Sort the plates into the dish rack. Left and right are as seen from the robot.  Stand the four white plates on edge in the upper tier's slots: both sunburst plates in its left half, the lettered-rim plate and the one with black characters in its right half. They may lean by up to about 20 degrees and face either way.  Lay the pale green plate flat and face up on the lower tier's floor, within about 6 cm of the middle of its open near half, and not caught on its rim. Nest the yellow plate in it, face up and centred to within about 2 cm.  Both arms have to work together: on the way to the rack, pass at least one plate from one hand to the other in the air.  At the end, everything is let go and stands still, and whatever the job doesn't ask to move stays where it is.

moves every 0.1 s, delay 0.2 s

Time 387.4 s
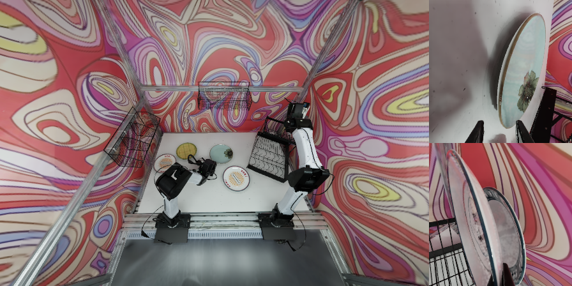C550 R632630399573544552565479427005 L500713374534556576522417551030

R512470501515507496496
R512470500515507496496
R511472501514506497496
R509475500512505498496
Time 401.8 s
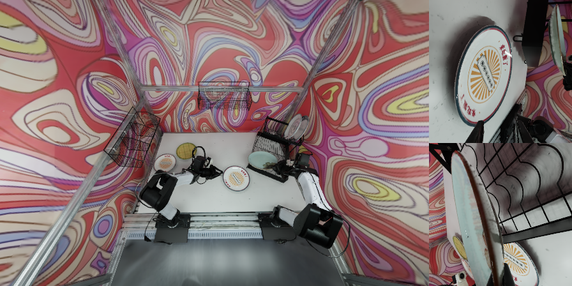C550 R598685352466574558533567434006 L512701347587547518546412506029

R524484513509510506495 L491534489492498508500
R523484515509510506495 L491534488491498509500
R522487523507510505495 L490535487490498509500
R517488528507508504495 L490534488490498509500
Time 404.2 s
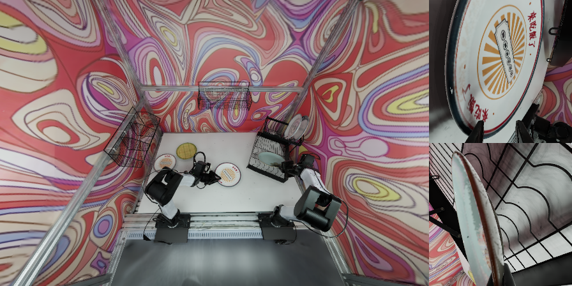C550 R611694360475575561511565424006 L509713342582556515554417513029

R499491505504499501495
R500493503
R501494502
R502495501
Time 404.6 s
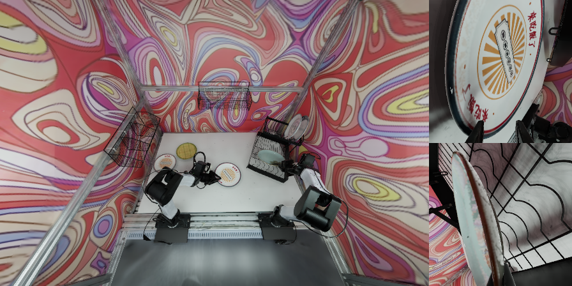C550 R610693361473573563510567427006 L509713342582556515554417513029

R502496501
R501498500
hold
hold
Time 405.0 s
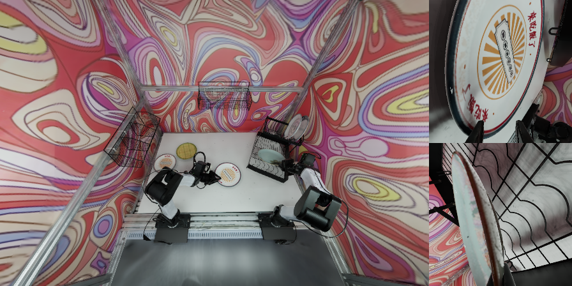C550 R610692362473572564511568427006 L509713342582556515554417513029

R504503500501501498495 L496495497500502500500
R507507502503502497495 L491490494500504500500
R505517501503501497495 L485490498501504499500
R503527498501501499495 L480490505502503499500
R500532494 L479495511502502499500
R500532494497501501495 L480497514503502499500
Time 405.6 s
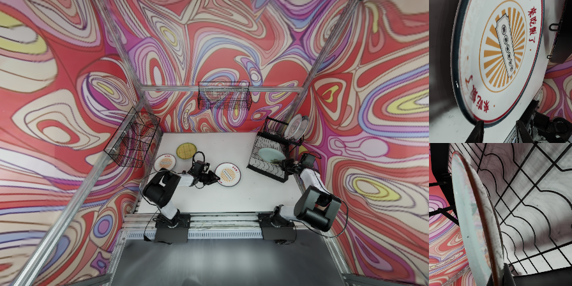C550 R611693363475570566512570430006 L506712342582556513554417514029

R500528496497501501495 L483497516504502498500
R500525496497501501495 L485499516503502499500
R500522495496501501495 L488501513
R499521495496501502495 L490501511502502499500
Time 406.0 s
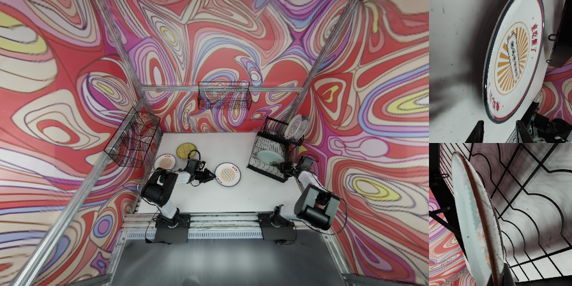C550 R611699362475571566512570430006 L499712347582556515554417514029

R498520493495500502519 L493499510502501498500
R498519492495500502519 L495498509503501498500
R496518488494500502514 L506502509503501498500
R496521482491500503500 L516506509503501499500
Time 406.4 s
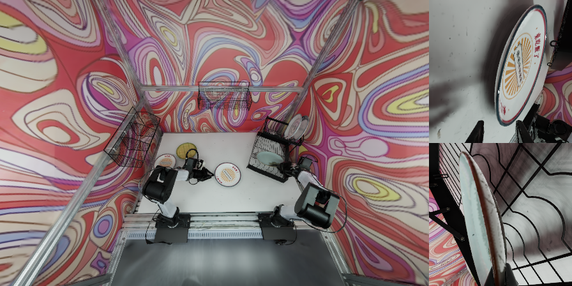C550 R611699364474569568512572432024 L496713349582556515554417515029

R497518476490500503500 L523510509502501499500
R498514472489500502500 L527511510503501499500
R498510466488499502500 L522508513504499499500
R497506463488498501500 L518505515504498499500
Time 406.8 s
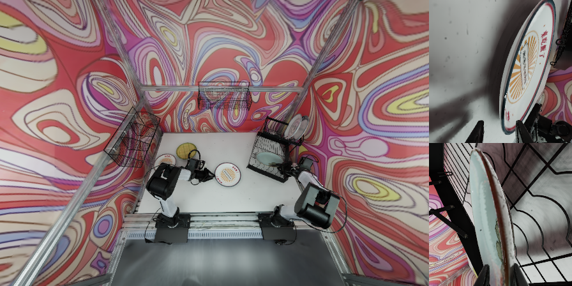C550 R611698362473568568511572432024 L501717348582556511555418515029

R494495469491494498536 L512500514505498499500
R489486475494490494536 L508501512503498499500
R478490481494485493519 L504502509502498500500
R469498484492482492500 L503502508
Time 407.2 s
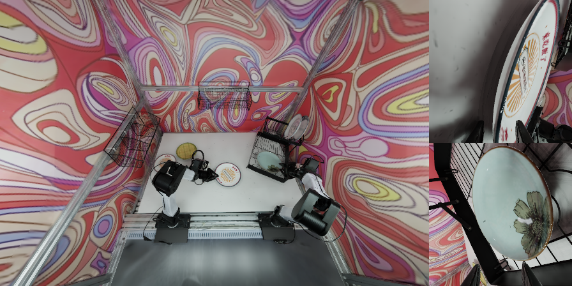C550 R612688359473566570518575436059 L506719350583555513554417513029

R463506487490480493500 L502502506502499501492
R462508489489480492500 L502502506502499501492
R466507490490481491500 L502501505502499500485
R469506491491481489500 L502501505502499500489
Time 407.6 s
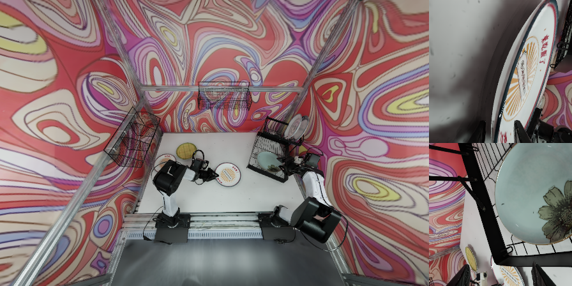C550 R601678360464564567541576449059 L506719350582555513554417513020

R471508492492482488500 L500503501499499501483
R473510493492482487500 L498506496496500502489
R473513493491483486500 L500490497497501500500
R475515495491483486500 L502475497497501499500
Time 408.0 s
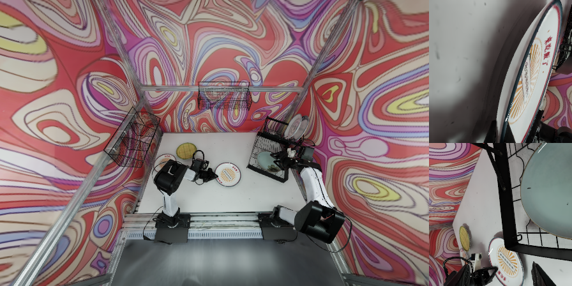C550 R591670363456563564556575465059 L506720351582556514554417514005

R486523493488489488500 L502475497498501498500
R491526492488492489500 L502463503502501495496
R492527492488493489500 L505452511507501490496
R488524493488491489500 L506439519512500487496
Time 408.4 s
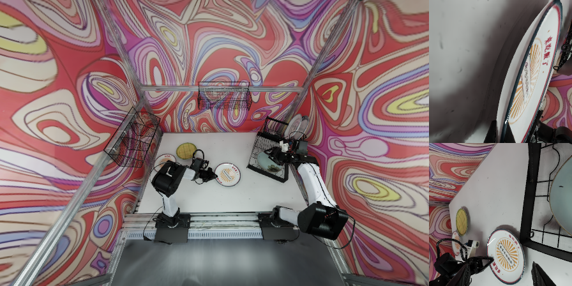C550 R582665365451563560567571480059 L505718350580559512556420518005

R492524494488494490500 L508440520513501486496
R491523496489493489500 L513440528515501483496
R487522497490491488500 L519442531515502480496
R484522500491490487500 L528442534517504478496
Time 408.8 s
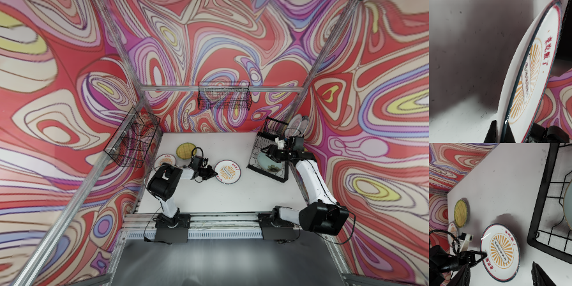C550 R575661366447564556573567492059 L506710354582554517552416517005

R486524502491492488500 L534442536518505477496
R493530500489496489500 L537445535518506478496
R498535499488498490500 L537447531518507478496
R503536496487501491500 L530452521517507481496
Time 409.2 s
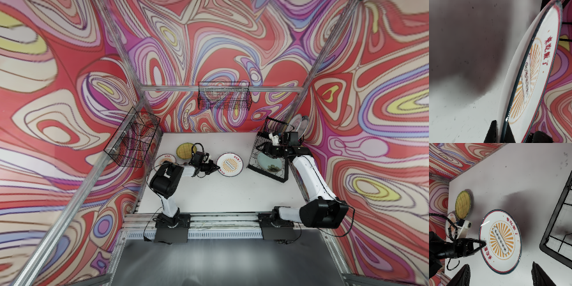C550 R568658369444564553577564503059 L511704364587544523542410512005

R505537495487502491500 L526454519517507482496
R506535495488502492500 L523456518516506483496
R506535495488502492500 L522457519516506484496
R506536495488503492500 L520458517516505485496
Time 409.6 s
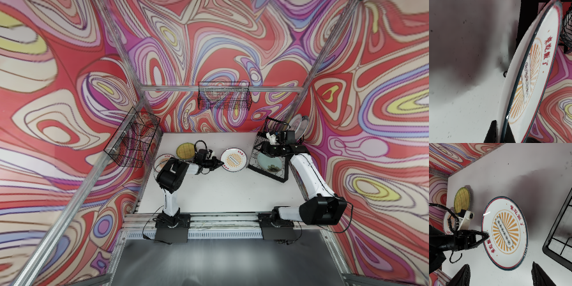C550 R567659369444565551578563504059 L519701371591534524533406507005

R506536495488503492500 L518459514516505486496
R507536495488503492500 L517461512515505486496
R508536495487503493500 L514463509514505488496
R508536495487503493500 L512463508514505488496
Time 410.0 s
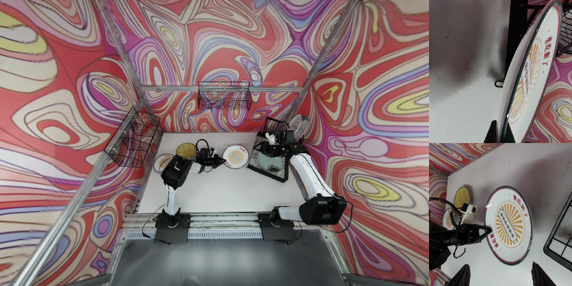C550 R566659369444565551578563505059 L522701375593528525527404505005

R508536495487503493500 L512463509514505489496
R509535495487503493500 L511463508515505489496
R508532493489503493500 L511464507515505490496
R506525492491502495500 L510465506514505490496
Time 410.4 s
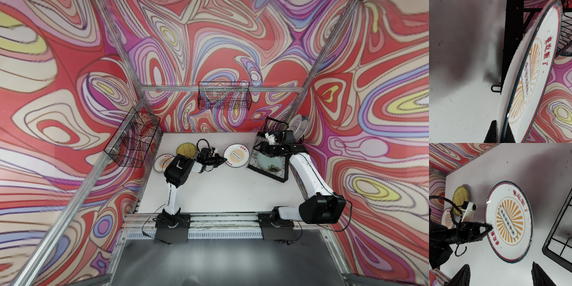C550 R567663370446569548579561501059 L523701377593525525525403505005

R504515493494501496500 L510465505514505490496
R502506497497501498500 L509465505514505491496
R501502500 L508465503514505491496
L507464503514505492496
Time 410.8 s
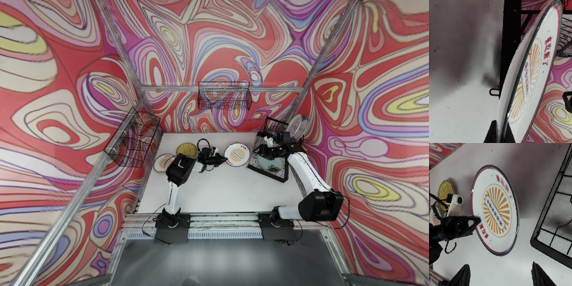C550 R568668368450575544582557496059 L524701378594523525523403505005

L507464502514505492496
L507464502514505492496
L506467502513504493496
R499498501 L504473502511502494496
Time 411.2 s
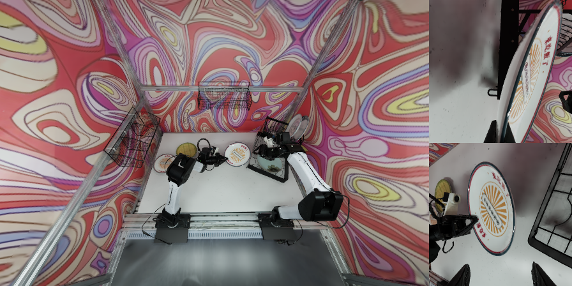C550 R568668368450575544582557496060 L525699378595521524521402502005

L502480501508501496496
L501486501506500497496
R499498501 L500490501504499498496
L499492501
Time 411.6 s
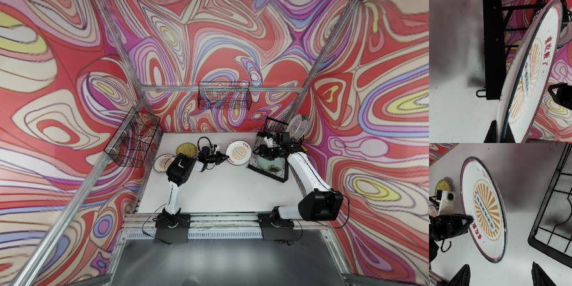C550 R568668368450575544582557496060 L526694378596514523516402493005

L499495501
L499497501
L499498501
hold
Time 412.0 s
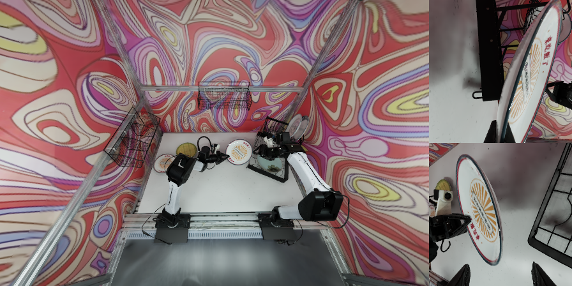C550 R568668368450575544582557496060 L527693378596513523515402491005

hold
L499502501
L499503500
L499503500
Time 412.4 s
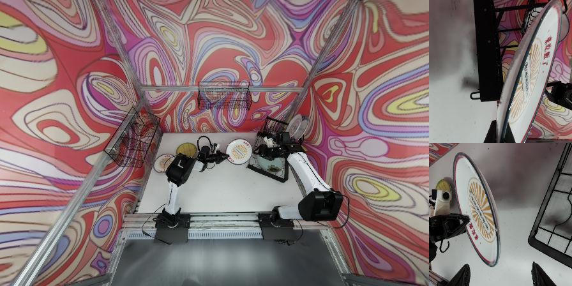C550 R568668368450575544582557496060 L526692379596513524515402491005

L499503499
L499503499
L499503499
L500502499
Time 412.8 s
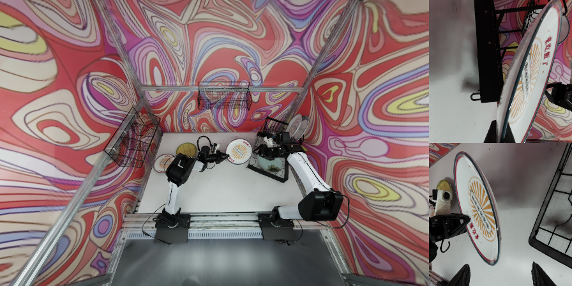C550 R568668368450575544582557496060 L526692379596513524515402491005

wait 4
R496506509503500499500
R491511519506501499500
R487521520505501499500
R488530516501501498500
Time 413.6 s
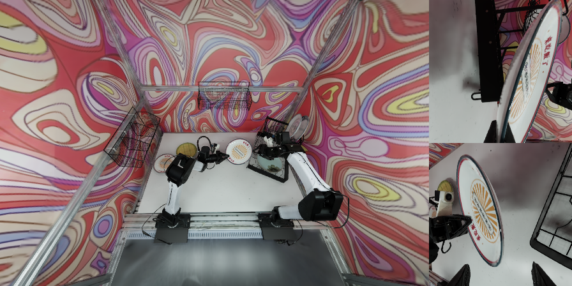C550 R565668371449572547581558500060 L526692379596513524516402491005

R492529511
R495524509499502498500
R499518505499502498500
R500516503499502498500
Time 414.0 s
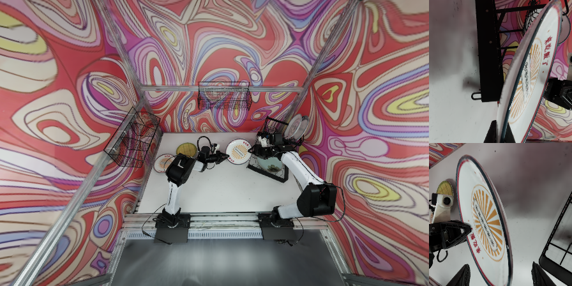C550 R561675374448572546582558501060 L526692379596513524516402492005

R502514501499502498495
R502514499498502497495
R503513499498502497485
R504512498498502497488
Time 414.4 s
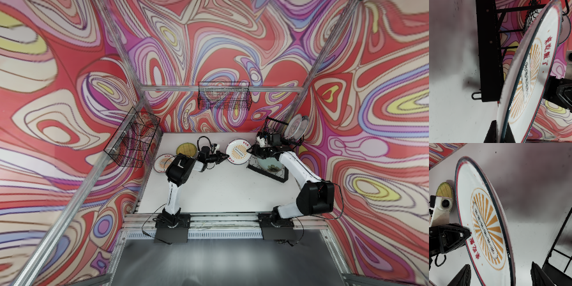C550 R560676375448572547581558501052 L526692379596513524516402492005

R505512498498502498483
R505512498498502498488
R504512498498502498483
R504510498498502498489
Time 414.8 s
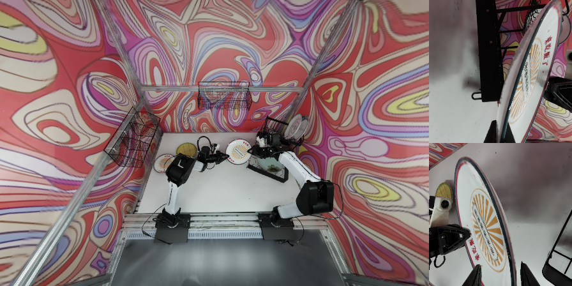C550 R560677375449572546582557500030 L526692379596513524516402492005

R503505500499501499483
R502502500499500499488
R501502500500500500484
R501501500500500500489
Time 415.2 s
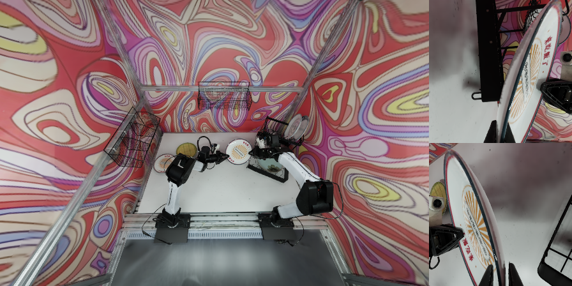C550 R561679375450574546583556499011 L526692379596513524516402492005

R500500500500500500495
R500500500500500500495
R500500500500500500495 L500500500500501500520
L499499499500501500520
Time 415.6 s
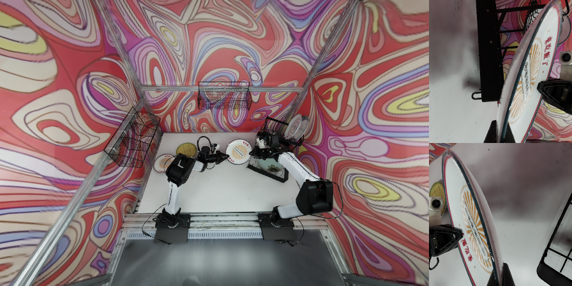C550 R561679375450574546583556498006 L526692378596513524516402492005

L498499497500502500515
L497501495500503500500
R505502500499503498496 L483507492499503503500
R509505499497506496496 L471514489499502506500
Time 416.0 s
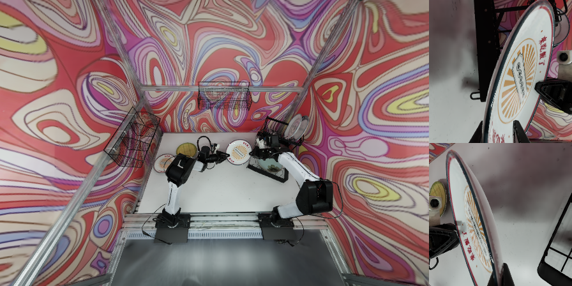C550 R561680374450574545582557498005 L526692378596513524515402491025

R508504500497505496496 L473514490499502506500
R513498504498511492496 L468519492500500511506
R516491508498515489496 L464524491500499515505
R514487509499514491496 L468525491498499514500
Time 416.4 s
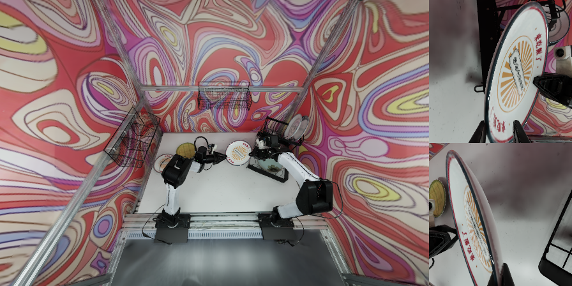C550 R563682373456579544585552491005 L519690376596516524520403486028

R505464517504515492496 L466535490497498519500
R500447524508517492496 L466545487496498523500
R498450523509514495496 L472546487493498521500
R500449523510516494496 L469545488494497523500
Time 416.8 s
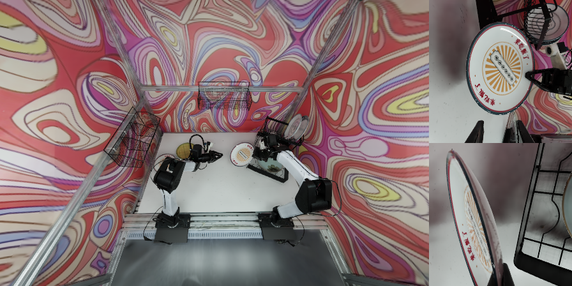C550 R566678376475585546589539477005 L510688375593524529531408477030

R505452520508519492496 L467547488495497525500
R505448521508522489496 L462548487496496529500
R506443522510524489496 L458546486497496531500
R511442520511525488496 L457548484497497532500
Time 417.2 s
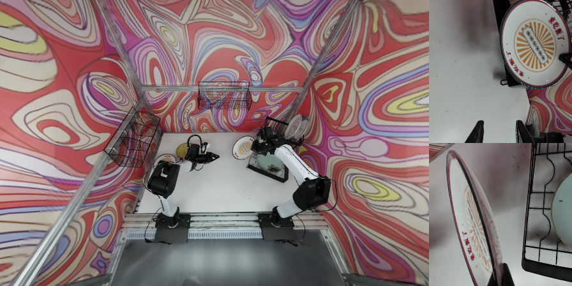C550 R565670380489586550589531467005 L504690374587536533546416472030

R516445518512526487496 L456549483496497532500
R519446518513527486496 L455549483496498533500
R520447518515526486496 L454548481495498533500
R520445521518524487496 L455546481495498532500
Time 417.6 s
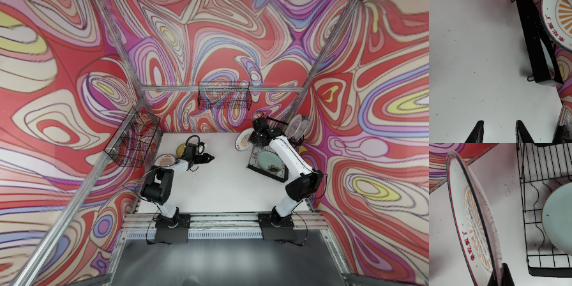C550 R566657387511582556585522452005 L494692373575553541566433467030

R520443522521522488496 L455545481494498531500
R518449518520518491496 L462543481492499526500
R520447518522516491496 L462542480491499526500
R522445518524514490496 L461541479491499526500
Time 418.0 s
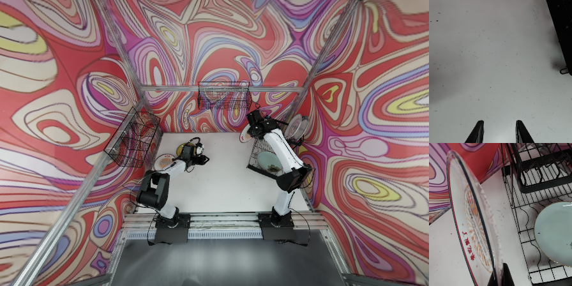C550 R568646394529573562578518441005 L485695372559565547581453464030

R520448516523512490496 L465538479491499523500
R525444515523511488496 L464537479491499523500
R529439514524511487496 L463537479491499524500
R528439513523510488496 L465536480491498523500
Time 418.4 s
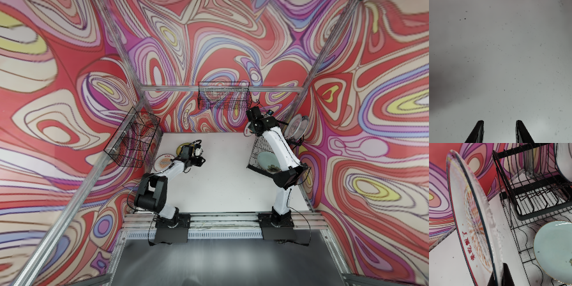C550 R572639398540563567576518438005 L478697371546573551588470462030

R532436510523510487496 L464535479491498524500
R538432507522511486496 L462535479491498525500
R537435505521511488496 L465534479490499523500
R541433501520512487496 L462534479491499525500
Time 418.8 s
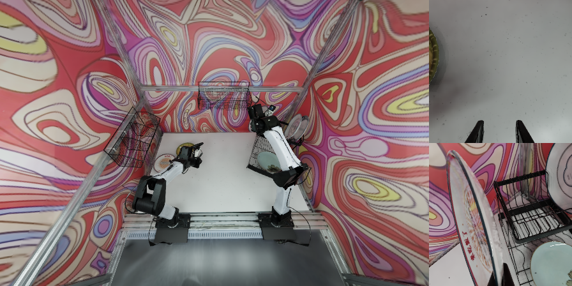C550 R577631402548551571577513438005 L471698371532577555592488463030

R544433500520512486496 L459534478491499528500
R536443498518510490496 L465532478490499523500
R540448496516511490496 L463531479490498524500
R544452493514512490496 L461530479491498526500
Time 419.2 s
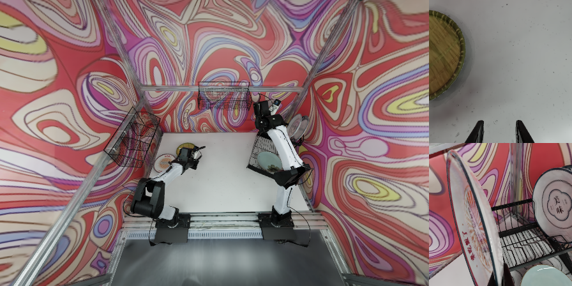C550 R587623405558540571576507435005 L463700370517580558593507463030

R550459492511514490496 L456531477491498530500
R555463491510515491496 L454529478492498532500
R552469491509515492496 L454526480493499532500
R545477494508514493496 L454524482494499533500
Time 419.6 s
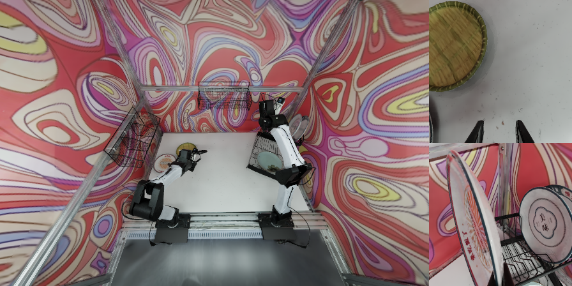C550 R598623407566536566572497430005 L455702368499580560589528464030

R535480495508512494496 L454522482495498533500
R529481497509510495496 L454520483495498533500
R523482498509509496496 L455518484495497533500
R519481498510508497496 L456515485495497533500
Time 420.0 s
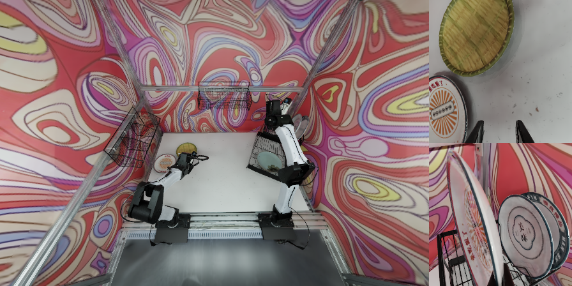C550 R609626407573535559566488426005 L445703366478574563579552466030

R516478497511508497496 L456515485495497532500
R513479498511508497496 L457515484495496532500
R512479497511507497496 L459516483494496530500
R512478497511507498496 L461518482493496528500
